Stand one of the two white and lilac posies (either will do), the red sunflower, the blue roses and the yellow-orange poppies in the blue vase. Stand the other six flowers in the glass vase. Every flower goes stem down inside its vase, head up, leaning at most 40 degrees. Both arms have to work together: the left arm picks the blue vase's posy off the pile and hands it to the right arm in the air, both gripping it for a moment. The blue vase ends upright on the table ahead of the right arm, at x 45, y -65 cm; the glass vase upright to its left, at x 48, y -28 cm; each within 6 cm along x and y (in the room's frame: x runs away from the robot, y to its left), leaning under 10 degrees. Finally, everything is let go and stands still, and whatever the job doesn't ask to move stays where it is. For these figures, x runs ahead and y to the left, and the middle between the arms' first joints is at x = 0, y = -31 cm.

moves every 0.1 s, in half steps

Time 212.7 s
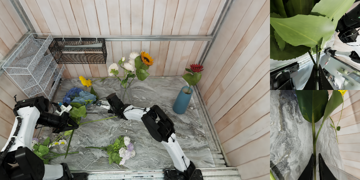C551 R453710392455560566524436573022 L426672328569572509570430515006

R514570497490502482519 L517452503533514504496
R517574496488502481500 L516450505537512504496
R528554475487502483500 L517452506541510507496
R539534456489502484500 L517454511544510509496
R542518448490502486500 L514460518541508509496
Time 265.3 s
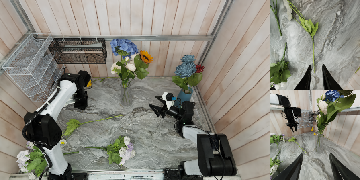C551 R523669368416501555555502584070 L421683364487599503480494598026

L493498462484490499500
L492496464483492501500
L489496465485494502500
L489496465485496502500
L490498468485496502500
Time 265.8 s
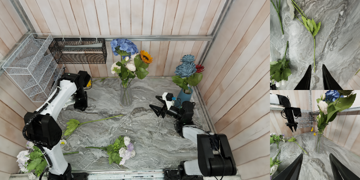C551 R523669368416501555555502584070 L421683362488599500477497597026

L491498473487498501500
L494498480492498502500
L497498489
L499500494
hold
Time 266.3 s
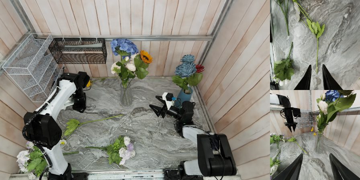C551 R523669368416501555555502584070 L420683359487599496476501597026

hold
hold
L495530504
L492560505502500497500
L489586507
L492564514506502494500
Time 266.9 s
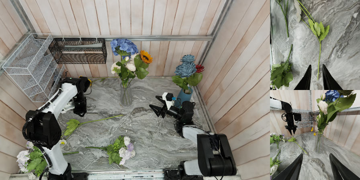C551 R523669368416501555555502584070 L418691357487599491475506597026

L497558524513504491500
L497564527515504491500
L494584520511504490500
L497562520513504491500
L499562525514504492500
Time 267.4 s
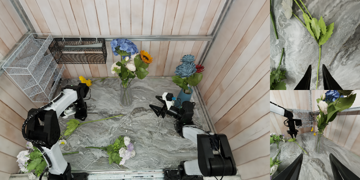C551 R523669368416501555555502584070 L416705358490599492474505596026

L500566523511504493500
L498564518509504494500
L498562515508504495500
L500558514507504497500
L500552512506504499500
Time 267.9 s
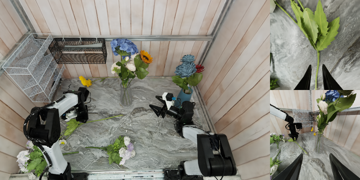C551 R523669368416501555555502584070 L416716359493600495474502597026

L501540510504504498500
L499534509
L499530506
L499532502
L500534500
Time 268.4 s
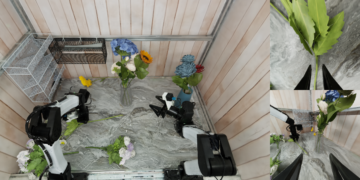C551 R523669368416501555555502584070 L415720360493600497474501597026

L500534500
L500532500
L498530499
L498522499
L500518500
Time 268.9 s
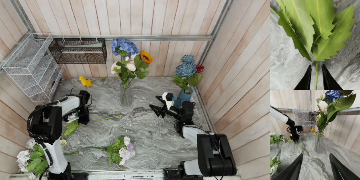C551 R523669368416501555555502584070 L415723360493600497474501597026

L501514498
L501514498
L500514496
L500514496
L500512496
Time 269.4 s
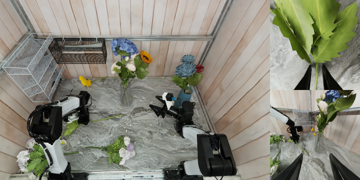C551 R523669368416501555555502584070 L415724360493600497475501597026

L501508498
hold
hold
hold
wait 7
L499502502500500500474
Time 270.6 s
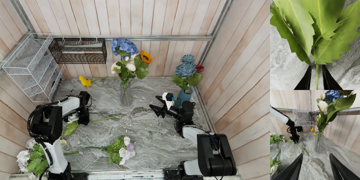C551 R523669368416501555555502584070 L415725360493600497476501597018

L499502502500500500474
L499502497500500500492
L500502496
L500502496
L500502496
L518492513
L536482529
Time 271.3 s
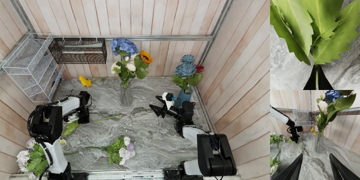C551 R523669368416501555555502584070 L416725361493600497476501597005

L542464538
L545446542
L529422525
L517408511
L509402496
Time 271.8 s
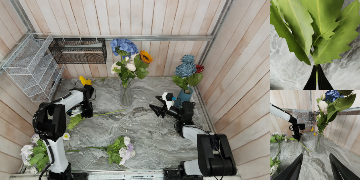C551 R523669368416501555555502584070 L421717368494600498477500597005

L508394491
L506386490
L508380491
L506402490
L507426488
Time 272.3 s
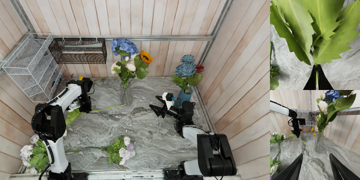C551 R523669368416501555555502584070 L421704369493600496476502597005

L507450485
L507458493
L508458498507498500496
L507458500507498500496
L506462501507500500496
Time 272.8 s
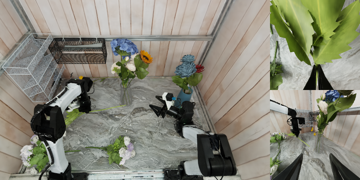C551 R523669368416501555555502584070 L422701367493600495476503597005

L503472502507500500496
L500486500
hold
L499504502
L499506502
L499506502
L499506502
L499504502
L499504502
L499504502
L499504502
L499504502
L504468509509510508496
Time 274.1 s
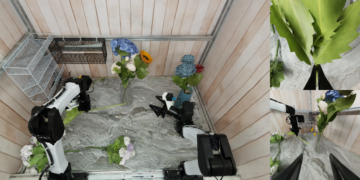C551 R523669368416501555555502584070 L422697367493600498476501597005

L506434518521518515496
L511398524528526522496
L507376523533530526496
L501366522537532528496
L496372518534530528496
